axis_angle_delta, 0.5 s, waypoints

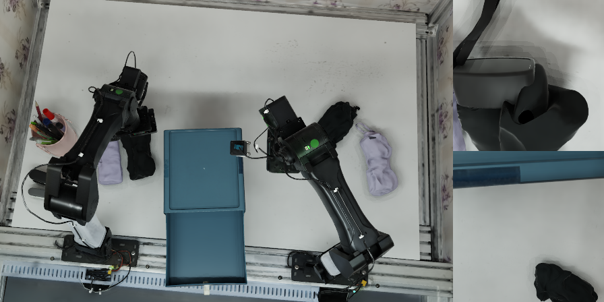R 238 -123 278, 19 16 -97, 98 6 20, 40. L 315 240 79, 0 0 -100, 29 -96 0, 79. Camera -83 -37 1455, 26 2 -97, 8 -100 0

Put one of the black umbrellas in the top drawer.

right position: 0.4 -0.4 -0.5; rotation: -0.50 0.09 -0.86 2.9; gripper: 4.0
left position: 0.0 0.2 -0.1; rotation: 0.58 0.38 0.73 0.6; gripper: 7.8
